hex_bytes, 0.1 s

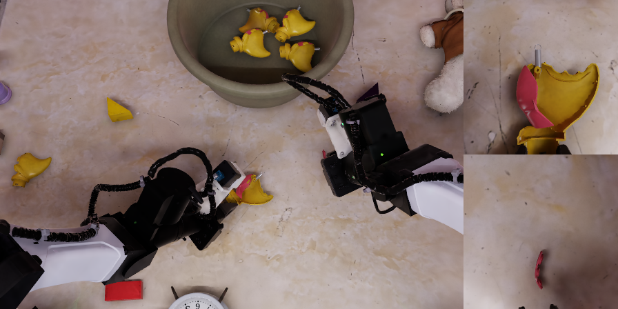R 151 803 320, -20 88 42, 91 1 42, 17. L -43 822 257, 60 66 44, 60 -2 -80, 22. Camera 850, -4 92 39, 100 4 0

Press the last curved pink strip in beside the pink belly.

8078037FE800800800D098067FE802800800800D44
